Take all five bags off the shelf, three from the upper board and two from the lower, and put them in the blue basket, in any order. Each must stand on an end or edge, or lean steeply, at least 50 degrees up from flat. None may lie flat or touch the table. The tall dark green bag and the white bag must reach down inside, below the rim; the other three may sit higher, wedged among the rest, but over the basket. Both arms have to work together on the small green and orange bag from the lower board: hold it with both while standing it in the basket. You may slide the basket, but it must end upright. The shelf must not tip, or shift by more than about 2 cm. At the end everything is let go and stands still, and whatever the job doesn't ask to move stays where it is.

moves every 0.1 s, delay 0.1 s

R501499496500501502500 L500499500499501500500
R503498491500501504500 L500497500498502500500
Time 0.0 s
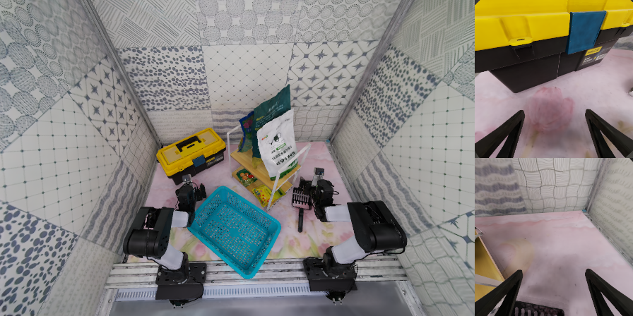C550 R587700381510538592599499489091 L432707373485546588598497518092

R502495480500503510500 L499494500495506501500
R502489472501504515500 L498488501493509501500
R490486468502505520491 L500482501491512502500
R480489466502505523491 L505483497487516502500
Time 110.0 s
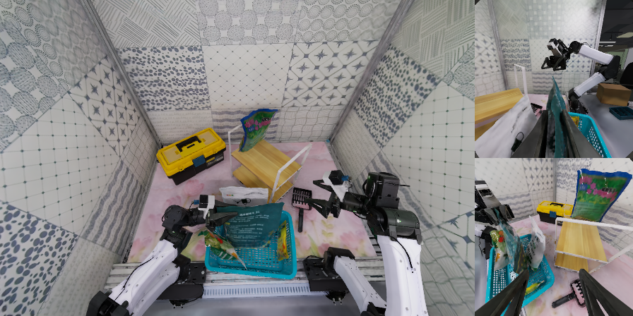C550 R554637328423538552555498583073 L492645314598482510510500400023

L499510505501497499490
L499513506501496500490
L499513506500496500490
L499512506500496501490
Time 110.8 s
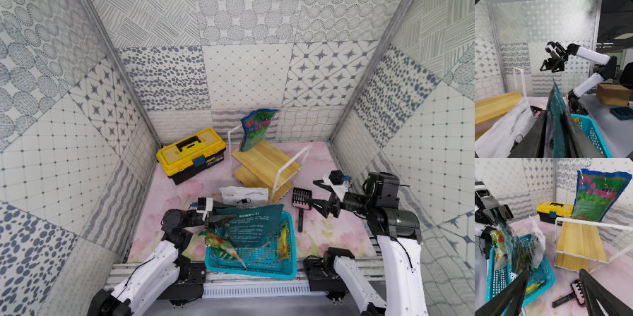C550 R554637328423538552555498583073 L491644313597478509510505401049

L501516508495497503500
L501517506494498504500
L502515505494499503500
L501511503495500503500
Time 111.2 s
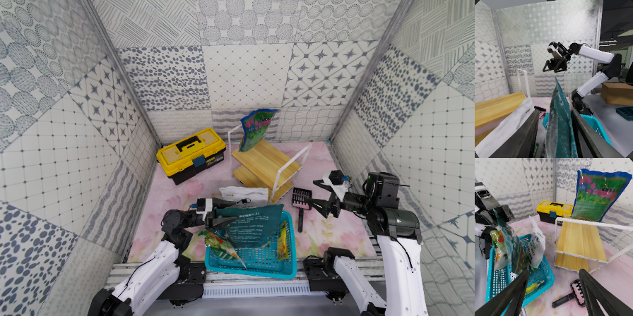C550 R554637328423538552555498583073 L491646314597479512513505401050

L501507501496500502500
L501503500
hold
hold
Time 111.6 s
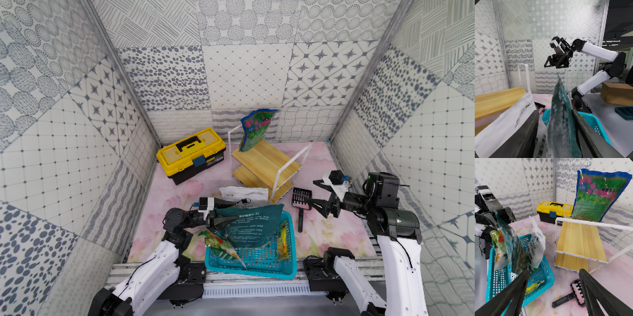C550 R554637328423538552555498583073 L492649315597482513513501401050

L500498498
L500498499
hold
L500499499501501499513
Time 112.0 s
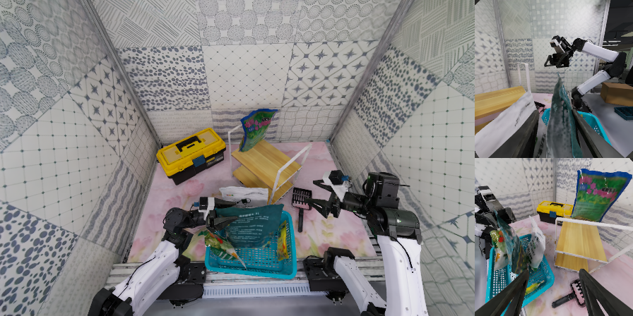C550 R554637328423538552555498583073 L492649315597482513513500401050

L500498499501501499513
L500497499501501499506
L500499499
hold
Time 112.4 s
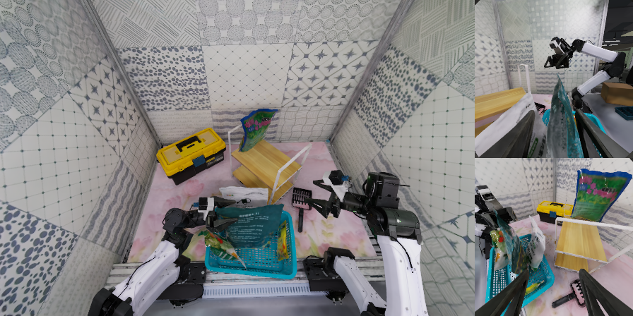C550 R554637328423538552555498583073 L491648315597481513513502401062

hold
L500501499500501500513
L500501498500501500513
L500501498500501501507
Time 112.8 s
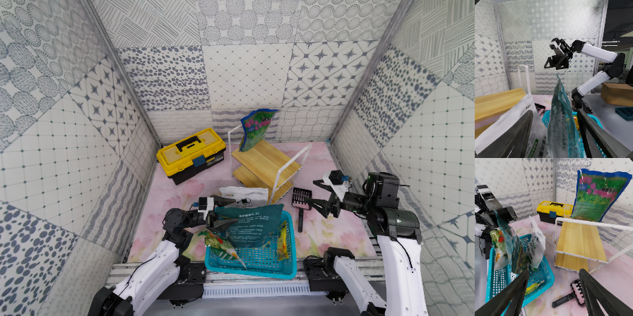C550 R554637328423538552555498583073 L491648315597480513513502401074

hold
hold
hold
L500500500500499500514
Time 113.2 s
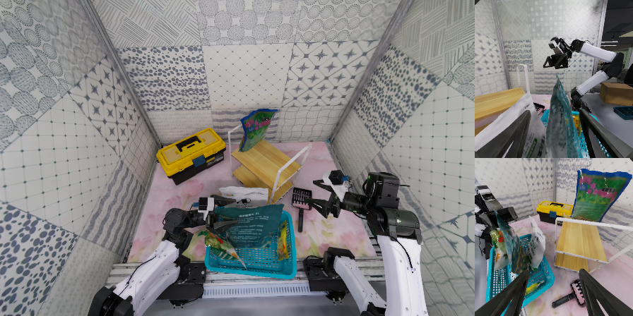C550 R554637328423538552555498583073 L492649315598481512512501401074

L500499501500499500514
L500499501500499500507
hold
hold
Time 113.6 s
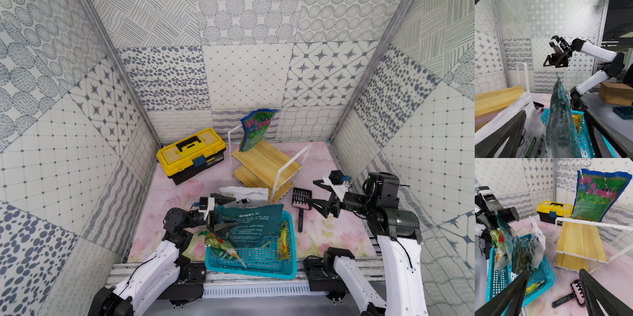C550 R554637328423538552555498583073 L492649315598482512512500401088

L500498501
L500498502
L500498502
L500498501
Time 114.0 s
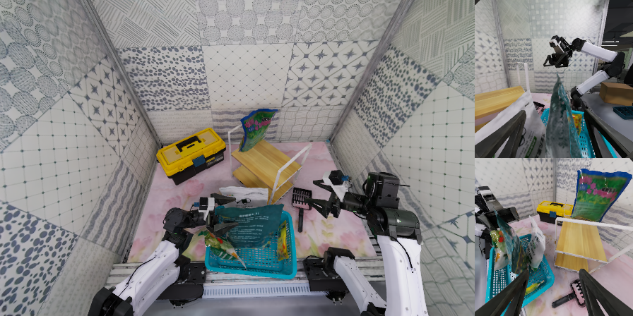C550 R554637328423538552555498583073 L492649315598482512513500401088

L500498500
hold
hold
hold
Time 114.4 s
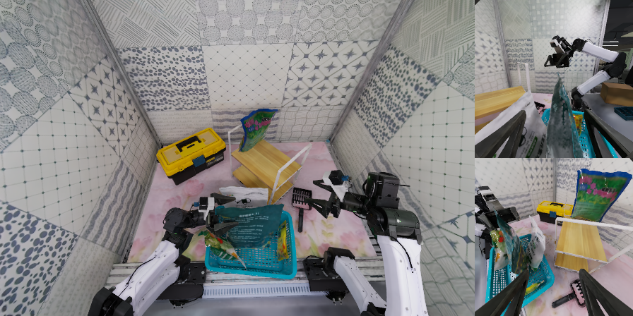C550 R554637328423538552555498583073 L492649315597482513513500401088

L499495499
L498492499
L495482499
L493475498
L490467498
L489464497497502502500
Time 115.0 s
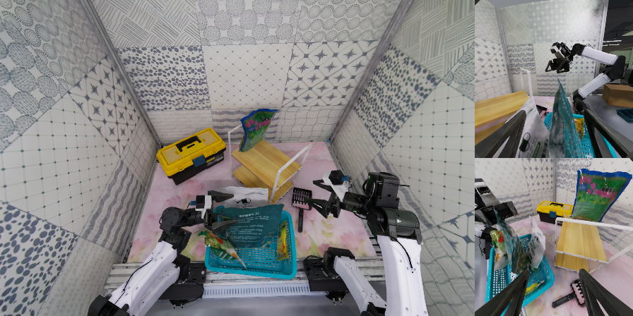C550 R554637328423538552555498583073 L489640315597479514516505401088

L489464496495503503500
L489465496493504503500
L491471505490501504500
L493474514487498504500
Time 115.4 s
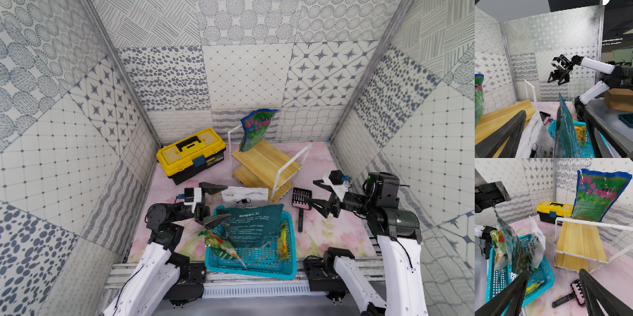C550 R554637328423538552555498583073 L485624314596479515517508402088

L498483528484494504500
L502493540482491504500
L504502544482490504500
L505505548484487504494
